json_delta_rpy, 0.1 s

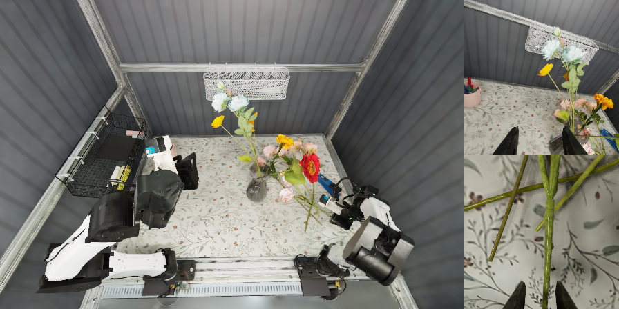R 177 -401 54, 17 14 -97, 73 -68 3, 28. L 198 177 486, 96 -17 -21, -10 -95 29, 38. Camera -123 56 894, 63 -1 -78, -2 -100 0

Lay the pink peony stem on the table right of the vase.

{"right": {"position": {"x": -0.4, "y": 0.3, "z": 24.1}, "rotation": {"roll": -0.4, "pitch": 0.0, "yaw": -0.1}, "grip": 0.41}}
